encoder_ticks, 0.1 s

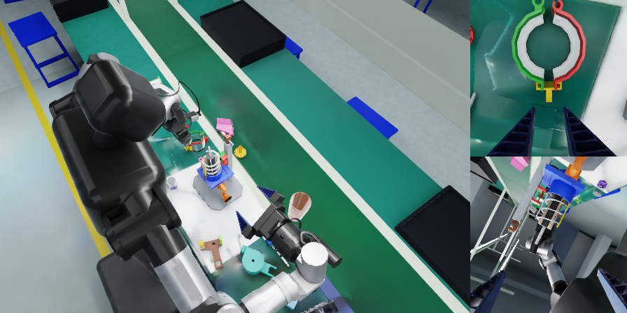R joints -11 -64 0 -87 -137 91 -31, 285 -224 325, 1 94 -34, -87 -17 -47, 103. L joints -29 67 -52 -124 46 75 17, 272 255 83, 16 3 -99, 16 -99 0, 33. Camera 26 -536 1228, 29 45 -84, 83 -55 0
1919,1322,2053,1060,495,3085,1692,103,1719,2815,1460,642,2575,2901,2245,33

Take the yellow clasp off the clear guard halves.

1919,1322,2052,1060,495,3085,1692,103,1728,2803,1459,647,2558,2906,2252,32
